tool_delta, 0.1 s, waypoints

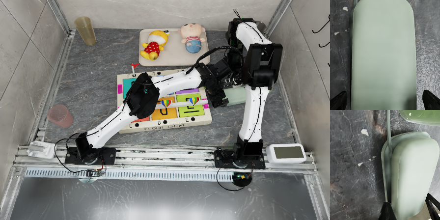R 313 768 558, 6 93 -36, 15 -37 -92, 0. L 264 800 479, 52 85 8, 17 -1 -99, 91. Camera 840, 0 89 45, 100 -1 0

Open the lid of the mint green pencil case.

R500500499500500500500 L500500500501500500458
